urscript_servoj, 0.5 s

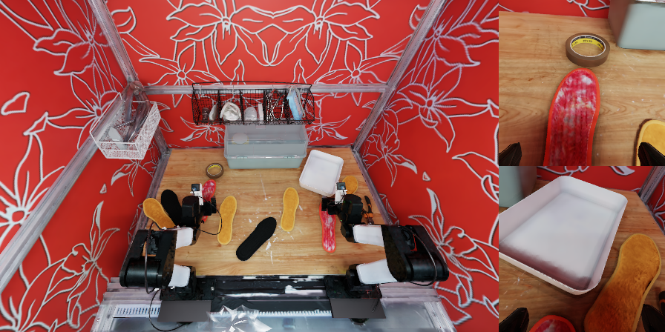R joints 1 82 17 37 7 -8, 355 -323 74, 88 -11 -46, -4 -99 15, 95. L joints -3 81 17 36 -1 -4, 354 288 72, 88 -3 -48, -1 -100 5, 95. Camera -133 76 886, 64 0 -77, -1 -100 0
servoj([0.0251, 1.4388, 0.3026, 0.6525, 0.1214, -0.1408]) # right
rq_move(1) # right
servoj([-0.0456, 1.4163, 0.3035, 0.6242, -0.0254, -0.0644]) # left
rq_move(0) # left

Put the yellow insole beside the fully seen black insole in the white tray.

servoj([0.3908, 1.3024, 0.4526, 0.1421, 0.4272, 0.1937]) # right
rq_move(32) # right
